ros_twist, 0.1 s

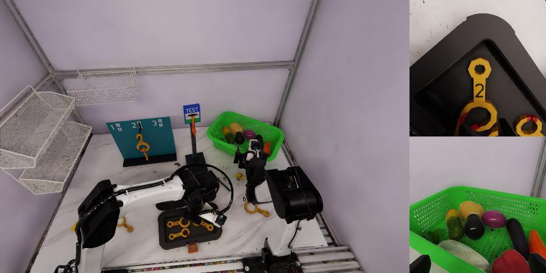R 432 -304 141, 99 -12 -9, -12 -99 -2, 92. L 171 -62 60, -9 -14 -99, -83 55 0, 34. Camera -126 -65 822, 69 -5 -72, -8 -100 -1

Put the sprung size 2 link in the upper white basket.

right_twist: {linear: {x: 0.000, y: 0.000, z: 0.000}, angular: {x: 0.00, y: 0.00, z: 0.00}}
right_gripper: {position: 0.092}
left_twist: {linear: {x: -0.015, y: -0.014, z: -0.046}, angular: {x: 0.00, y: 0.00, z: 0.00}}
left_gripper: {position: 0.035}
